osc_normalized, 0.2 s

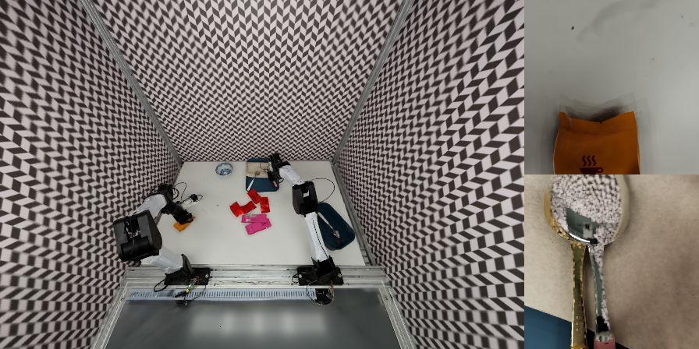R 569 -118 27, 41 13 -90, 30 -95 0, 21. L 281 376 58, 14 -15 -98, -68 -73 1, 77. Camera -112 -53 899, 63 1 -78, 0 -100 -1

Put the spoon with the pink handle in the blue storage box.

[-0.002, 0.009, -0.026, -0.015, 0.052, 0.000, 0.41, 0.000, 0.000, 0.000, 0.000, 0.000, 0.000, -0.70]
